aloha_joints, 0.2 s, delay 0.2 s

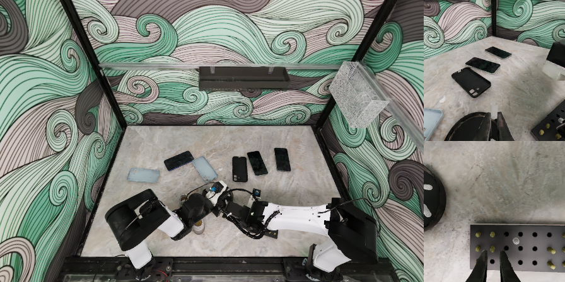R joints 65 92 49 -41 25 81, 179 -89 51, 43 -10 -90, -29 -96 -4, 15. L joints -49 97 19 66 0 0, 257 3 116, 64 -74 -22, -76 -65 -1, 10. Camera -135 62 908, 64 0 -77, 0 -100 0
[-0.856, 1.700, 0.324, 1.148, -0.006, 0.008, 0.10, 1.135, 1.603, 0.848, -0.718, 0.436, 1.420, 0.16]

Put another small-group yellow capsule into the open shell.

[-0.856, 1.700, 0.324, 1.148, -0.006, 0.008, 0.07, 1.146, 1.659, 0.862, -0.696, 0.436, 1.452, 0.17]
